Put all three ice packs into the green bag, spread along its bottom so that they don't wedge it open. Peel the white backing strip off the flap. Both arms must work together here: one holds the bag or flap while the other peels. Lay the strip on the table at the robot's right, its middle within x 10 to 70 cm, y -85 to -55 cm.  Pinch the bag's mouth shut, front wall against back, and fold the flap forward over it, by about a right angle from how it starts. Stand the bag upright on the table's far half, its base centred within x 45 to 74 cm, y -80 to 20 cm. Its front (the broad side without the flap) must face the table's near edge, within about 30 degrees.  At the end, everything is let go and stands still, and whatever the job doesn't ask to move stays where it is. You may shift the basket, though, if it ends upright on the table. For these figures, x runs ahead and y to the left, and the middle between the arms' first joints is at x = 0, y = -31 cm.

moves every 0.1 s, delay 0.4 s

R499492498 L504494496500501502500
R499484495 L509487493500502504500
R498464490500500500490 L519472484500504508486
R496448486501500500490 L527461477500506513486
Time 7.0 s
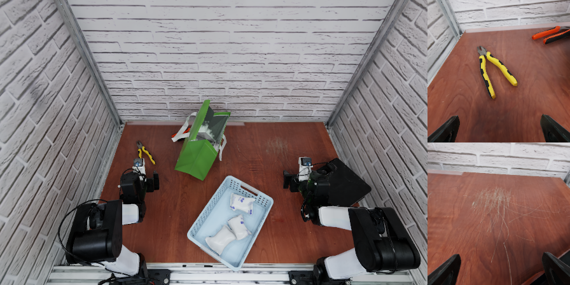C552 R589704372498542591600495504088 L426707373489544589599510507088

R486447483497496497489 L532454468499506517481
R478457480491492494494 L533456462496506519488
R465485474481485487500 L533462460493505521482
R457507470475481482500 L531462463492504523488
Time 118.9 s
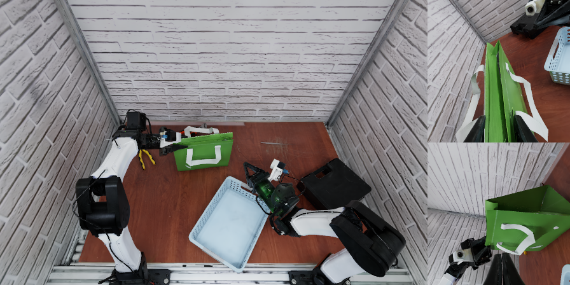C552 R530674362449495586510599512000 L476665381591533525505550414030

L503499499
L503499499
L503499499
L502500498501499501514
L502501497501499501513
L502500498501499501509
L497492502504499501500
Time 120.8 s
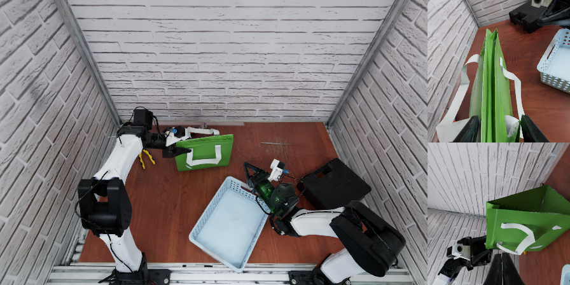C552 R530674362449495586510599512000 L478668380585548524510530405046

L492486503505497502500
L494486504505498501500
L496486504506499500500
L498487504506500499500
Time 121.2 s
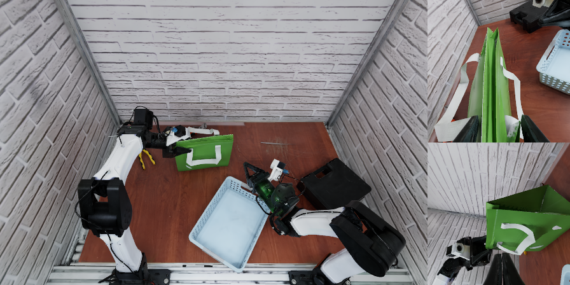C552 R530674362449495586510599512000 L478668380584549524511528405046

L499490503505501498500
L501492503504501498500
L502495502503502498500
L502497501502502498500
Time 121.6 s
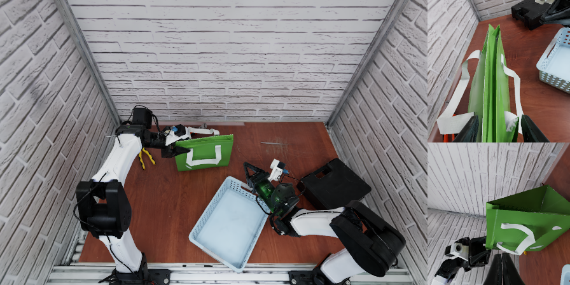C552 R530674362449495586510599512000 L477666380582551526513528405046

L502497500
L502498500
L502499500
hold
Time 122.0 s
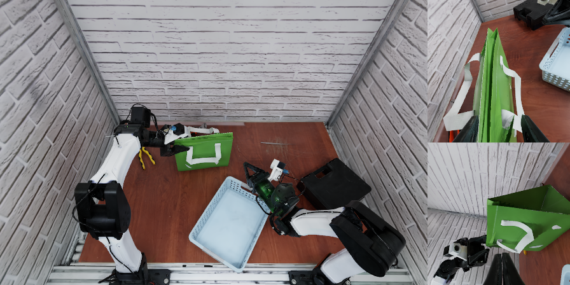C552 R530674362449495586510599512000 L476665380582550528513531406046

hold
L500502501
L500502501
L500502501
